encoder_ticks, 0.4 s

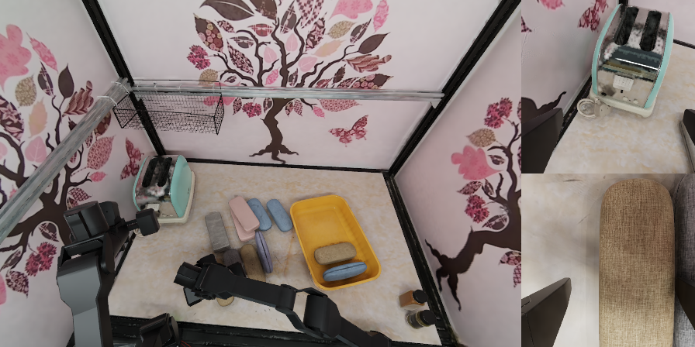R joints 76 136 118 -59 15 47, 167 184 48, 30 15 -94, 46 -89 1, 76. L joints 25 54 73 -57 1 1, 242 411 316, 73 31 -61, 39 -92 0, 86. Camera -43 18 885, 64 4 -77, 6 -100 0
2912,3600,3393,1378,2217,2581,76,2327,2658,2882,1398,2060,2057,86

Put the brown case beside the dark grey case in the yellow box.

2923,3644,3463,1349,2219,2590,77,2327,2658,2882,1398,2060,2057,86
